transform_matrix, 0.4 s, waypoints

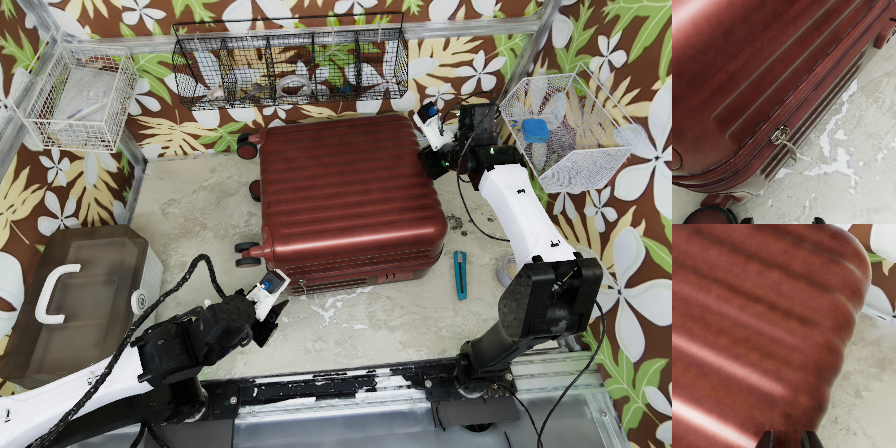R 453 -250 264, 70 28 -65, 46 -88 11, 11. L 160 96 180, 62 -52 -59, -71 -69 -14, 24. Camera -112 -14 888, 53 -3 -85, -7 -100 -2
right matrix: 0.545 0.455 0.704 0.453 0.372 -0.884 0.283 -0.250 0.751 0.108 -0.651 0.264; gripper: 0.011
left matrix: 0.333 -0.713 0.618 0.160 -0.504 -0.688 -0.522 0.096 0.797 -0.138 -0.588 0.180; gripper: 0.024

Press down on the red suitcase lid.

right matrix: 0.767 0.490 0.414 0.345 0.447 -0.871 0.201 -0.143 0.459 0.031 -0.888 0.284
left matrix: 0.395 -0.652 0.648 0.153 -0.422 -0.755 -0.502 0.085 0.816 -0.075 -0.573 0.156
